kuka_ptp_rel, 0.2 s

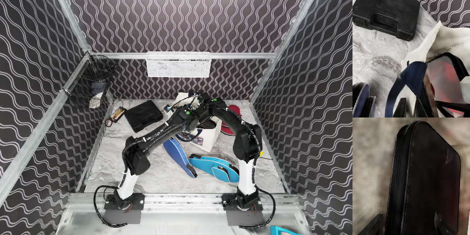R joints 23 120 108 -63 -36 -31, 385 -35 147, -5 63 -78, 85 -38 -36, 60. L joints -52 119 123 -83 -44 -99, 356 40 234, 63 33 -71, 67 -68 29, 11. Camera -123 38 883, 62 0 -79, 0 -100 0

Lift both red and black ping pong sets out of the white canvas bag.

R: PTP_REL {A1 -0.10, A2 -1.88, A3 -2.63, A4 3.23, A5 2.38, A6 0.73}
R: GRIP(60.1)
L: GRIP(5.8)
